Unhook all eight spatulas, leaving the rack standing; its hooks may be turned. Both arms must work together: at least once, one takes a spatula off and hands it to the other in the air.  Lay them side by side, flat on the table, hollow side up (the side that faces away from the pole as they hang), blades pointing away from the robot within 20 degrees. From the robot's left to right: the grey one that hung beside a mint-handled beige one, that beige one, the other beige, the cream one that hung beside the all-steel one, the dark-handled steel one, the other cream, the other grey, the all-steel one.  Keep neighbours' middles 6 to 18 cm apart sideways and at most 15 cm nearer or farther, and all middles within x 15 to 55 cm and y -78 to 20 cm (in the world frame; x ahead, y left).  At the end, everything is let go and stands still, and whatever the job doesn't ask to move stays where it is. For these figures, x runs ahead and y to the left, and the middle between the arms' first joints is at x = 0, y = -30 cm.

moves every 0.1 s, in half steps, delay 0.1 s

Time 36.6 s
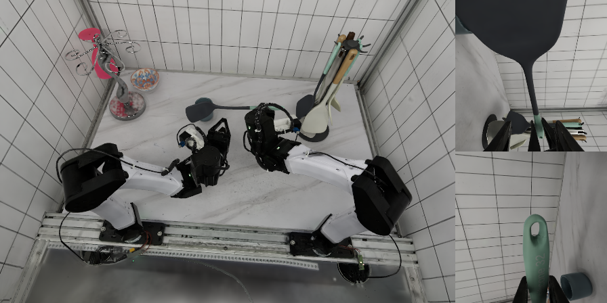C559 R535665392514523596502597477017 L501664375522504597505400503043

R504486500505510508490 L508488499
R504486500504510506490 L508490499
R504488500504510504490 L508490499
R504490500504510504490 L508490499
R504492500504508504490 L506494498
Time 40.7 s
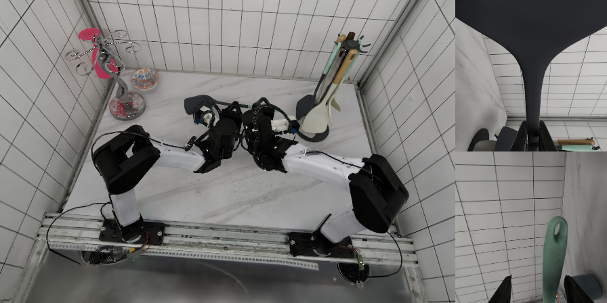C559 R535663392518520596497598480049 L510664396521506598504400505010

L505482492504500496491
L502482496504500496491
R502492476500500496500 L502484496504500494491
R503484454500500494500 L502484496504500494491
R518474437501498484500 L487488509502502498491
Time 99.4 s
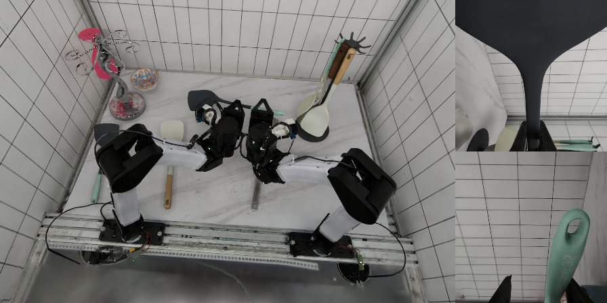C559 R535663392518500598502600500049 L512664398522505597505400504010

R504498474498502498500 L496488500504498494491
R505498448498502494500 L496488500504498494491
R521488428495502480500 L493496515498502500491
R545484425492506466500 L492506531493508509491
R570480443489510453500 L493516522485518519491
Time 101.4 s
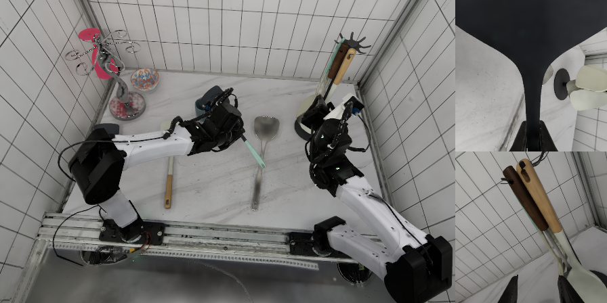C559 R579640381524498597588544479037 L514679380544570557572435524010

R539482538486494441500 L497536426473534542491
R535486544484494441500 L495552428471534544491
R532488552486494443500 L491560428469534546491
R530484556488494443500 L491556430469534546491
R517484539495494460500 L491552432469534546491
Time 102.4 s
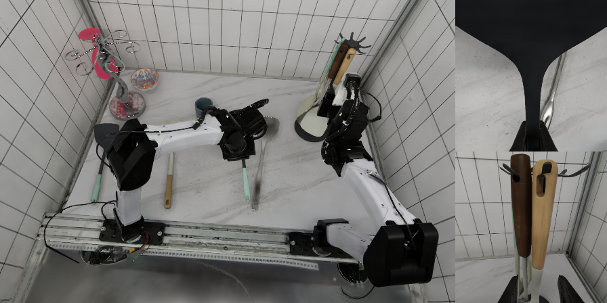C559 R588638393520501598598496480037 L519695363520597515598480501010

R506482502506502502500 L479538453476524536491
R504486502 L477530459480520531491
R504496502 L478524463484516527491
R502502500 L478520465486514525491
R500504500 L480520467486512523491
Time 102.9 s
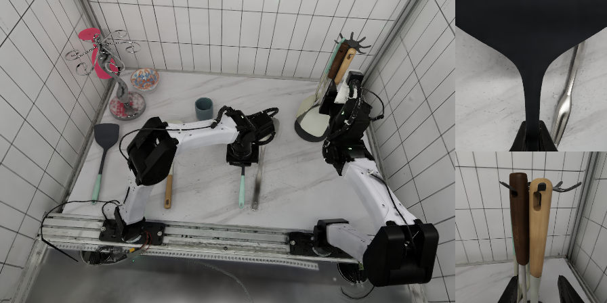C559 R589635393520498598598497480037 L520701360508600505599492490010

R500504500 L480518469486510523491
R500504500 L480518471488510523491
R500504500 L478516471487508521491
R498504500 L478510471489506519491
R498504500 L476504474491502517491
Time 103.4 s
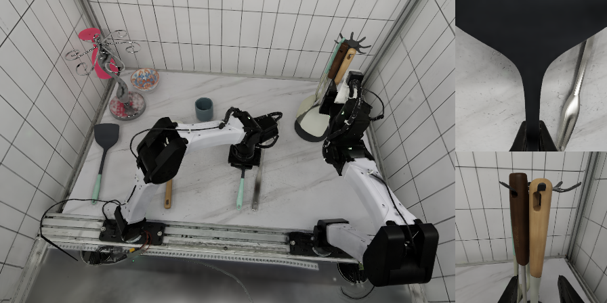C559 R589635393520498598598497480037 L520704358503600500599497485010

R500504500 L478500477493502515491
R498504500 L480500477495500512491
R498504500 L481500479495500512491
L481500479495500512491
R498504500 L481500481495500510491
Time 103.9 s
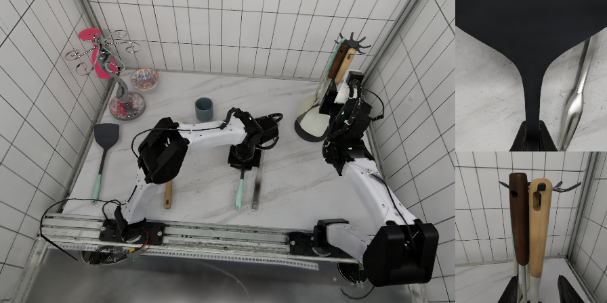C559 R589635393520498598598497480037 L519704357500600498599499484010

L485502487497498508491
L488502495498498506491
L492502499
L496502500
hold
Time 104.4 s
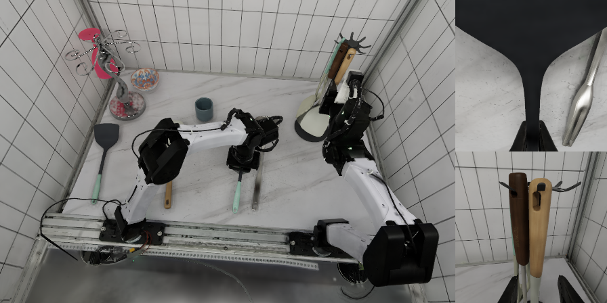C559 R589635393520498598598497480037 L518704355497600497599502483010

hold
hold
R507502514 L500518502
R512502527498502502500 L502536502
R517498539 L504550502
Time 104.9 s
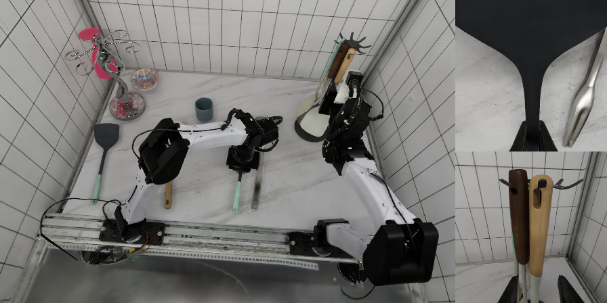C559 R589637395521501598598497479037 L518705356497600497599503484010

R519484543 L502558502
R517476543506500502500 L504550502
R513472543510500501500 L506538504
R508470536510500501500 L506522504
R508470526510500501500 L506514504
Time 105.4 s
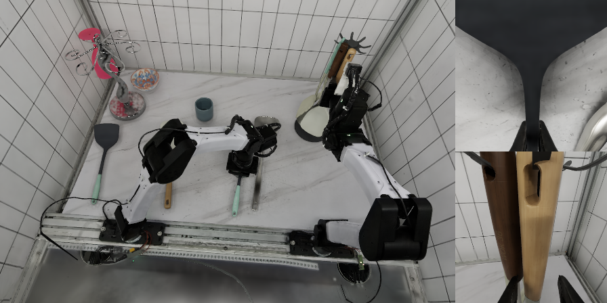C559 R592639403522504597597497478036 L518713356496600497599504484010

R505470516510488501500 L502510502500500498523
R507470508510478499500 L500510500500500500523
R506474504510466499487 L500508500500500500518
R498474502508456499487 L498508500
R498474502508452499492 L498504498
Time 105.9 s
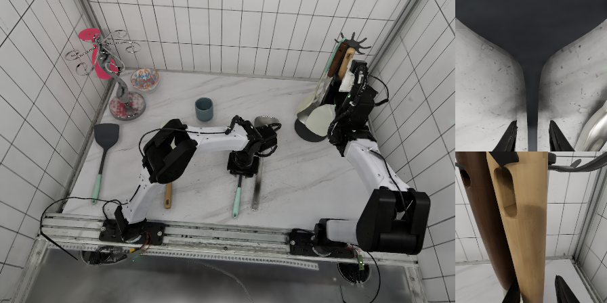C559 R595638406510504599599499490024 L518713356497600497599503484032

R494474502508448499500 L496498498
R488476505508444499500 L496488498
R488476505508442499500 L498480498
R488476503508446499500 L498470498
R490476501508448497500 L500458498
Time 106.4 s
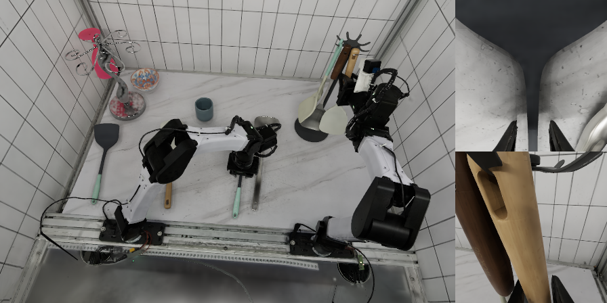C559 R597638407480504598598501519024 L518713356496600497599503484032

R490476499510464497500 L500440500505494492500
R490474497510478497500 L496428500511488483500
R490474495510488497476 L492414501518480473500
R494476496508494497477 L494398504524474464500
R498476498506482498482 L501398512529470456513
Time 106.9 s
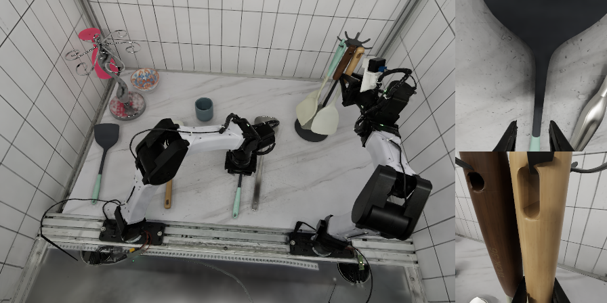C559 R595638407465503593594502535019 L515705355502600502600498492032

R498474498508470497482 L507408518531468454513
R505470492500474494482 L509436515524476466507
R507470482491484489490 L515456515514486477500
R510468469483494485490 L517470513509492485500
R513466461481498481490 L511478507507496489500
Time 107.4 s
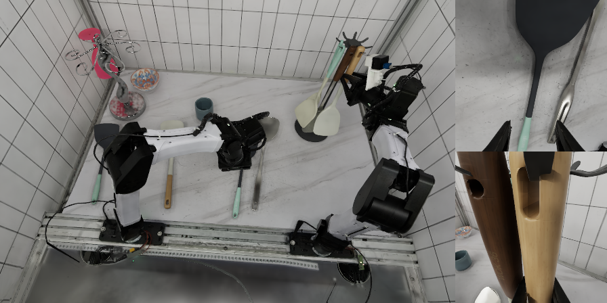C559 R596637407453509588588504547019 L515696356516598514598483504044

R517466453483500483490 L508478505505498492500
R517464451487500483490 L506480504505500492500
R511468457493500486490 L504480502504500494500
R509470461499500490490 L502482502504500494500
R510470463505500492490 L502486500
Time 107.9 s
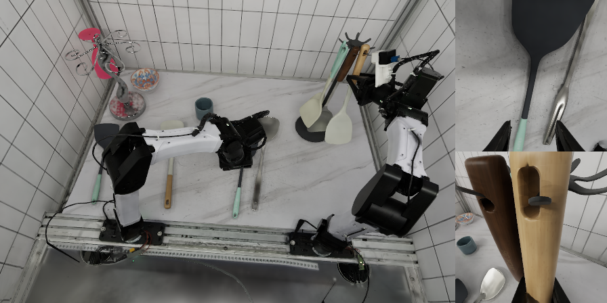C559 R599635402453522586588505547019 L515694357519597516598480504044

R510468465507500491490 L502494500
R510468469508500493490
R506466470508500493490 L498504498
R506466470510498493490 L498504498
R504464472510498493490
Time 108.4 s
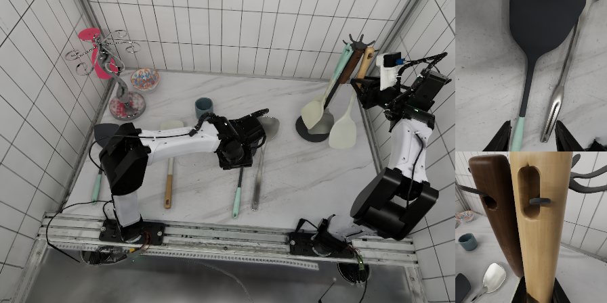C559 R601635399454523586589505546019 L515693357520596517598479504044

R500466476510498493490
R497466480509498491490
R495466482509498491490
R495466484511498491490
R495466484512498493490
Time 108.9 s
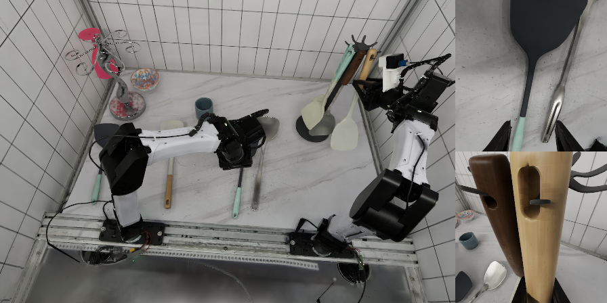C559 R602635398454524586589506546019 L515694357520597517598479504044

R497466488512498493490
R495468490512498493490
R498476498510498495490
R496490502506498498490
R496510506
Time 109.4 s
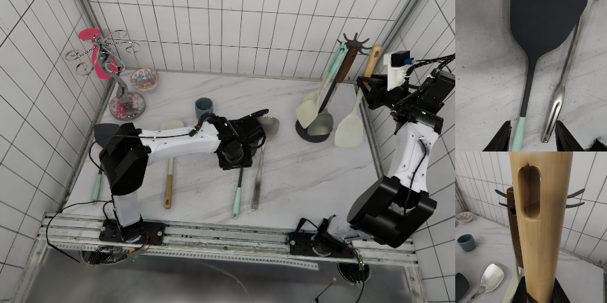C559 R602628395455519588589497546019 L515694357520597517598479504044

R498522506492498505490
R498524506492498505490
R500524506492500505490
R500522506492500505490
R502518504492500505490
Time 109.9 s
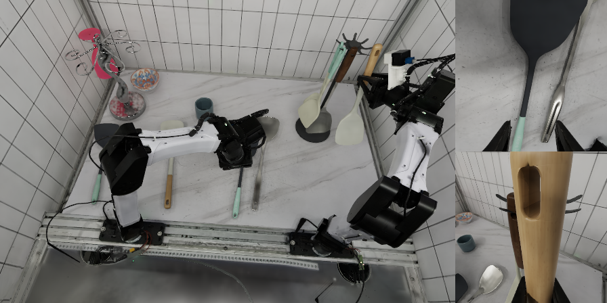C559 R602628396455519587589498546019 L515694357520597517598479504044

R500516502494500502490
R500510500
hold
hold
hold
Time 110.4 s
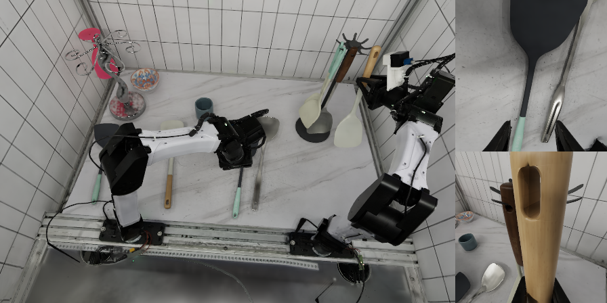C559 R602630396455521587589501546019 L515694357520597517598479504044

hold
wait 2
R510500473505504510490 L498486504505492492500
R523498448507508520490 L495474508513484481500
R521496430510516531490 L493462513518478473500
R517478427517520539490 L497448518524474466500
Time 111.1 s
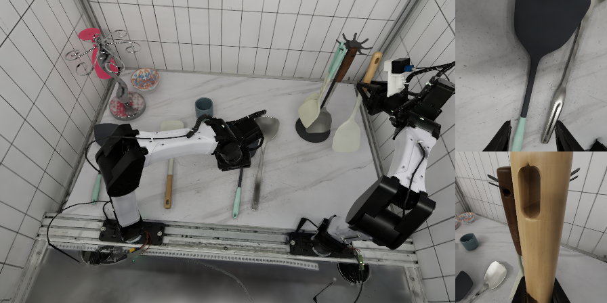C559 R606635390458519589591508541019 L513693356523595521596475508044

R494466442521522541490 L506446524526472464500
R485464459519524543490 L506452528526472464500
R480464477517530543490 L506456528526470464500
R481468491515536545490 L504456530526470464500
R476474504511540545490 L504454532526470462500
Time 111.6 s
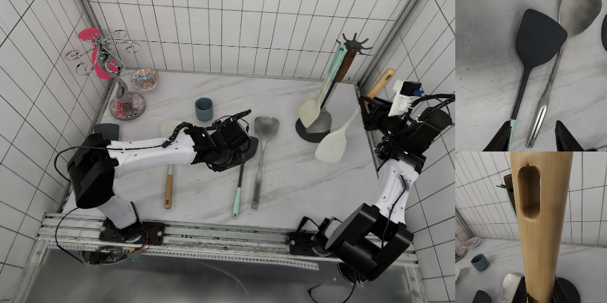C559 R601635381468504595591529530019 L511686358536585538588455518044

R479478511509544547490 L504450534528470462500
R481480517507550548490 L504450534528468462500
R485486521505554550490 L504450534527468460500
R486492523505556550490 L502450534527468460500
R488500523505556552490 L500448536527468460500
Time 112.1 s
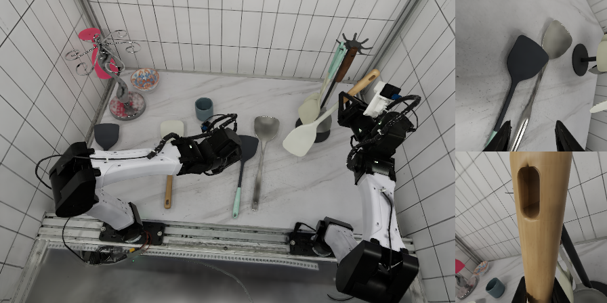C559 R587636384483499599585551515019 L509681361543571556573437524044

R485506519506554554490 L501446538529470460500
R483506517508554556490 L501444538529470460500
R481506515510550557490 L498446536529468458500
R479508513512548557490 L498444536529468458500
R477508512514542557490 L496442536529468458500
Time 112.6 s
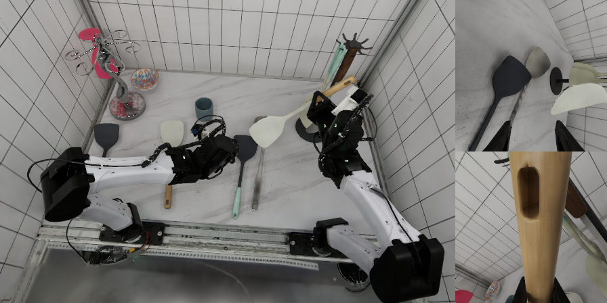C559 R572644388501503600570572497019 L507677365543553573556421525044

R473506510516538559490 L494440536529468458500
R468506508518534559490 L492440537529468456500
R466506506518530559490 L490442535529470456500
R462504505520526559490 L490446535529470458500
R460502505520524559490 L490450535527470460500
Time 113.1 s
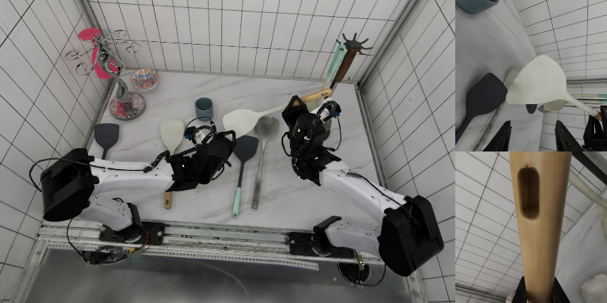C559 R558654390511506599549586490019 L505670369538531587533408519044

R454500505522520559490 L492454533527470460500
R450498507522518559490 L490458531527470460500
R474478506523516549490 L491466523520478469500
R476472506523516549490 L491466521518480473500
R478470505523514547490 L491466519518482475500
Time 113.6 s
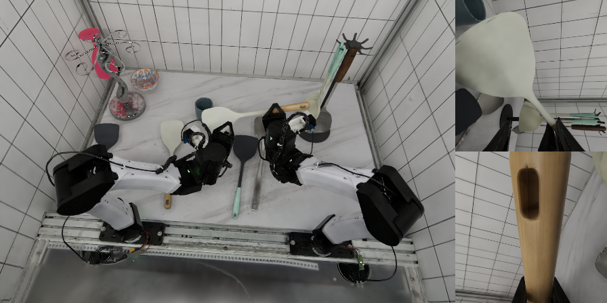C559 R546662390514506599530595490019 L503665374528513595513401510044

R472478508521512545490 L491474521518482477500
R480480505516508535490 L495484514513486485500
R486478505516510533490 L495488510509492491500
R490474505516510531490 L496490506506496496500
R484476505516508529490 L500496506
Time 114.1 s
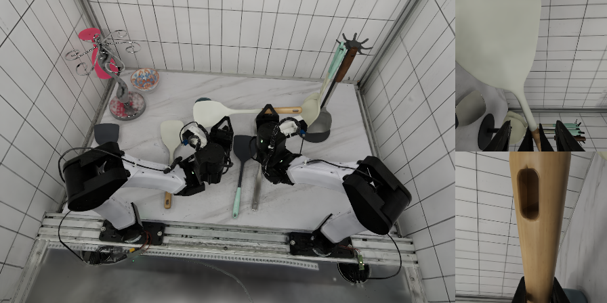C559 R539664391515504599517598493019 L503662376522504597502400504044

R488480505514508527490 L500500504
R490480505514508525490 L502502504
R492478505514508525490 L502504504
R490478505514506523490 L502506502
R490480505512506523490 L502504502
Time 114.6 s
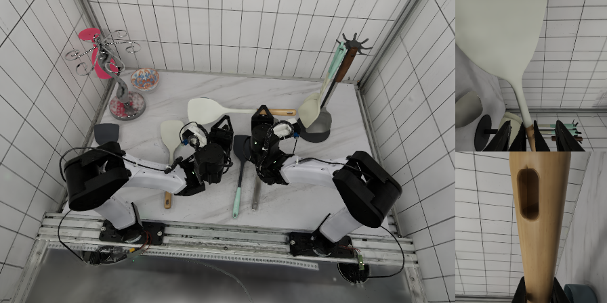C559 R536666391515503599511599495019 L503662376522503598502400503044

R496478504511506521490
R500476504511508519490
R504474504511508517490
R506476504509508515490
R506476504509506513490
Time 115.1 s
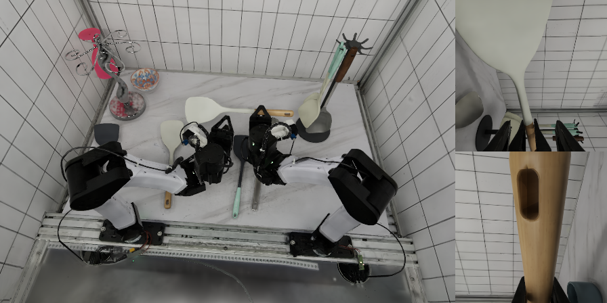C559 R534666391515503599507600496019 L503662376522503598502400502044

R504476504509506513490
R504478504507506512490
R504486502505504508490
R502496500
hold
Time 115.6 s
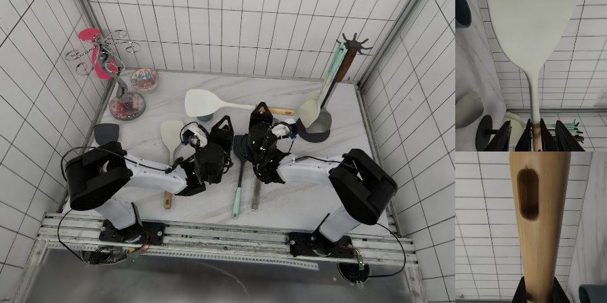C559 R535663392518500598501600500019 L503662376522503598502400502044

hold
hold
R500504500
R500504500
R500504500
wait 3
L511498515
L522496533
L531490548
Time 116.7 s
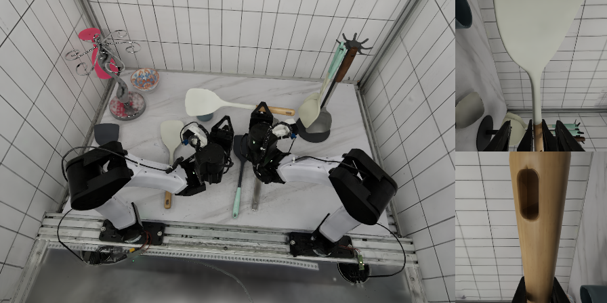C559 R535663392518500598501600500019 L503664377521504598504400503044

L540478555
L538476558504504494500
L534480558502504496500
L528484556
L526482552
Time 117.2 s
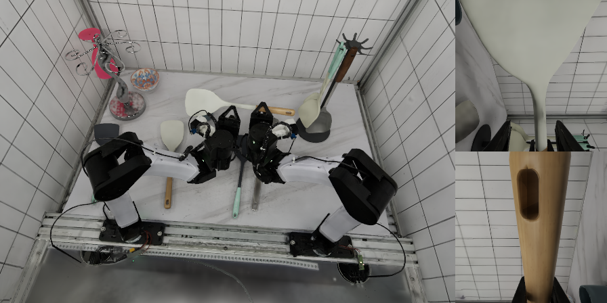C559 R535663392518500598501600500019 L508664389519504598504400504044

L523482539502504496500
L520486527502504496500
L517486513502504496500
L513484507502504496500
L510482505502504496500
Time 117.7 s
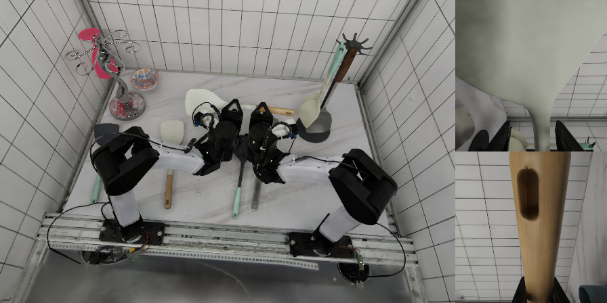C559 R535663392518500598501600500019 L510664394520505598504400504044

L508480505504502496500
L508480503504502496460
L508480503504502494460
L506484504502502496477
L504498502500500504486
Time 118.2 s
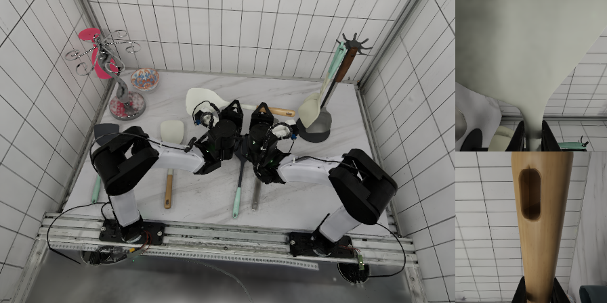C559 R535664392518500598500600500019 L511662395521503598500400503015

L504498502500500504486
L502498502500500504487
R496498500500500498532 L502500500
R496498498500500496532
R496498500500500498526
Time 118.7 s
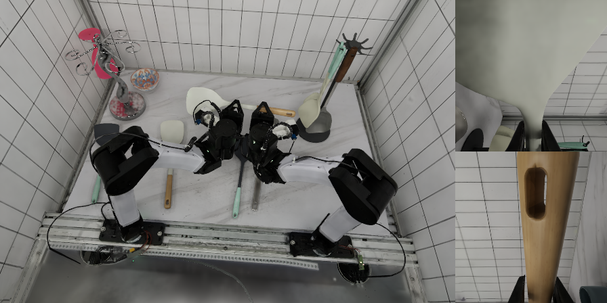C559 R535664392518500598501600500048 L511663395521504598504400504015

L500492500
L498486500503500492490
L498486500503500492490
R500496476500500500500 L498486500503500492490
R501494452500500496500 L498488500501500492490
R517484431497502482500 L487494515500504498490
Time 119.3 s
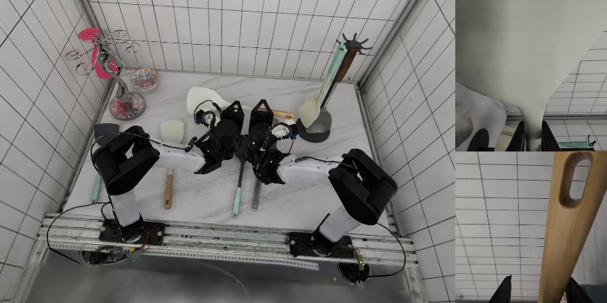C559 R533663390516500599502600500049 L511663395522504598505400503015

R543480425492506468500 L478500532496506502490
R568476441489512455500 L470510536489514513490
R575480455484512445500 L470520528482522523490
R576490471480512435500 L480522507476532532490
R575496481477510431500 L487522491474536534490
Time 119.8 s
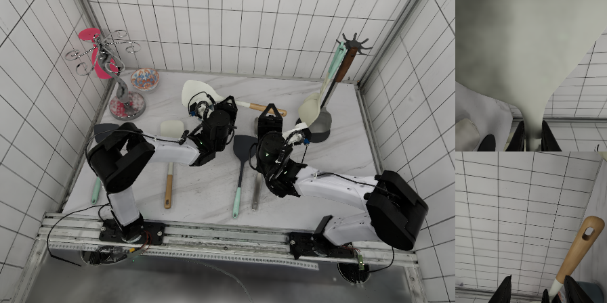C559 R542652378517497599520598499049 L505665403526512596512401509015

R578500491477512429500 L494530476472538538490
R576502495475508429500 L498540470471538542490
R570502499475506429500 L498544466471538542490
R568500501475504429500 L498536466473538542490
R563496506475502431490 L495530462475538540490
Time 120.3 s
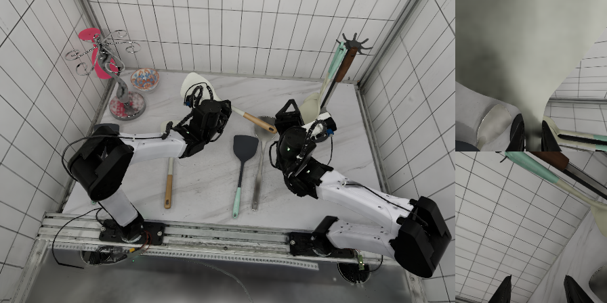C559 R558645377525498597553584488049 L503671400541536584536409521015

R561494510475502431490 L495524460475536540490
R557488512476500433494 L493524456475536540490
R555480514478500437500 L491526456475536540490
R551476519482498439500 L489528455475536540490
R549476521482498441500 L487530453475534542490
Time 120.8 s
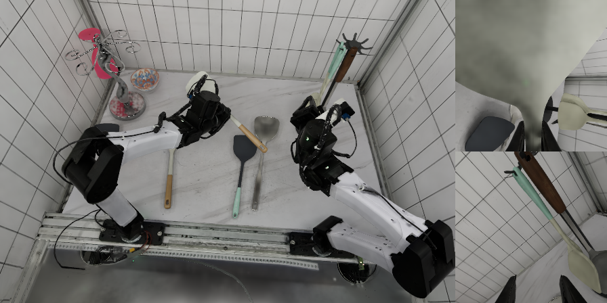C559 R572640379529500596579557476040 L503675396547557567559423524015

R548480527482498441500 L487532453473534542490
R546478529482496441500 L487538455473534542490
R544480535484496441500 L483552457471534544490
R539486541484496441500 L481566455469534546490
R535490550484496441500 L479570453467534548490
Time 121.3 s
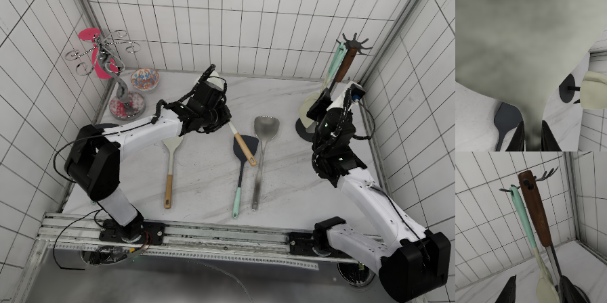C559 R584636385532500595592522469040 L504678391545574550578440519015

R534484556486496443500 L479566455467534546490
R521476539495496460500 L477560457469534546490
R505474522503496478500 L475560458469534544490
R496474506507496489500 L473562456467534546490
R498476502508498497500 L473564456467534546490
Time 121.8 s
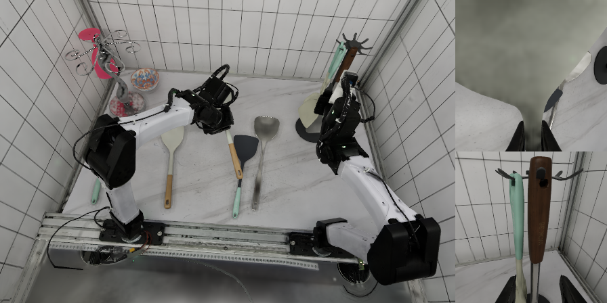C559 R588637392531502595595496469040 L504686388534589530592462509015

R498480502508498499500 L471566456467534546490
R500480502508498501500 L471566454467534546490
R500482502506500502500 L471564454467534546490
R502488500 L471558456469532542490
R502494500 L471548456472526538490
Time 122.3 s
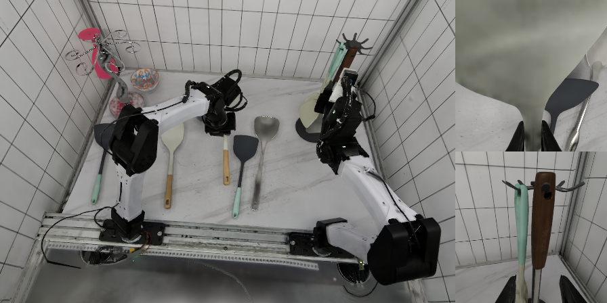C559 R587634392529498596596497471040 L504696388518598511598483496015

L471540456474522534490
R502504500 L473532460478520532490
R502504500 L474530464482516529490
R502504500 L472530464482516529490
R500504500 L472530464482514529490
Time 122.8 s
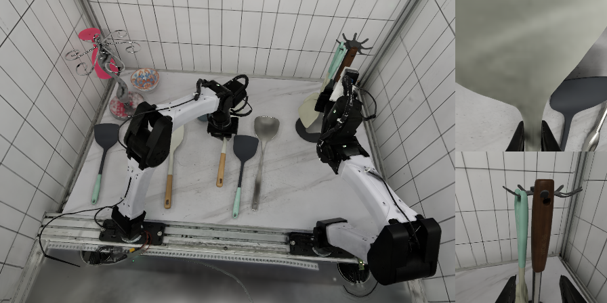C559 R587633392529498596596497471040 L504701386509600503599492487015

R500504500 L472530466482514527490
R500504500 L474524468484510523490
R500504500 L472518466485508521490
R500504500 L474510468489506519490
R500504500 L474508470489504517490
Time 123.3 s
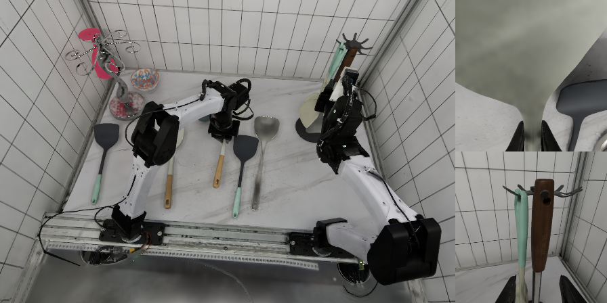C559 R587634392529498596596497471040 L503704386504600499598496482015

R500504500 L476508470489504517490
L476508470489502517490
L478508471491502515490
R500504500 L482506477493502513490
L487504487495500508490
